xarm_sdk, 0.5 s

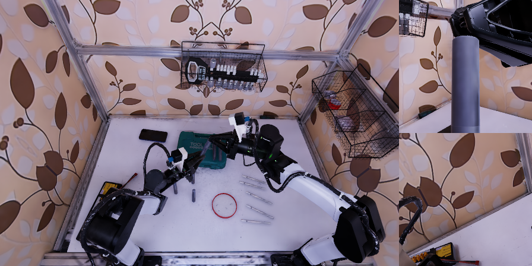R 339 20 331, 32 95 -3, 88 -30 -36, 3. L 319 64 255, 52 -82 26, -85 -53 1, 13. Camera -107 92 909, 63 -3 -77, -2 -100 3
right.set_servo_cartesian([339.0, 20.4, 331.3, -94.4, -69.1, -14.3])
right.set_gripper_position(29)
left.set_servo_cartesian([318.8, 63.9, 254.9, 2.4, -75.0, 119.8])
left.set_gripper_position(119)

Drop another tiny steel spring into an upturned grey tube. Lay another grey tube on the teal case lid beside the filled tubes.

right.set_servo_cartesian([337.8, 21.1, 333.1, -91.8, -70.4, -16.2])
right.set_gripper_position(0)
left.set_servo_cartesian([318.7, 63.9, 255.2, 2.6, -74.9, 119.6])
left.set_gripper_position(0)
